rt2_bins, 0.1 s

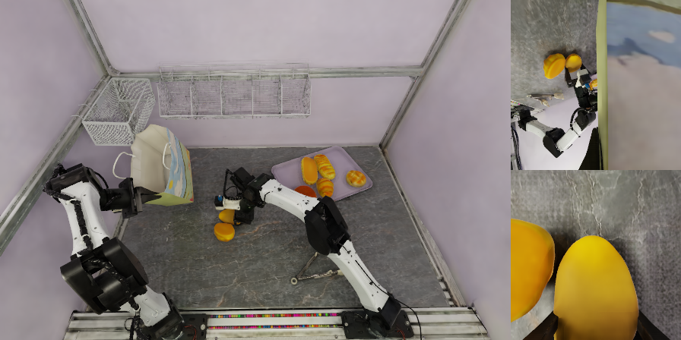R 366 121 14, 1 40 -92, 100 -4 0, 60. L 304 352 254, 46 -66 -60, 88 23 42, 2. Camera -121 57 881, 64 -1 -77, -2 -100 0

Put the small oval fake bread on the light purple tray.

0 128 128 128 128 128 128 161 128 128 128 128 128 128 255
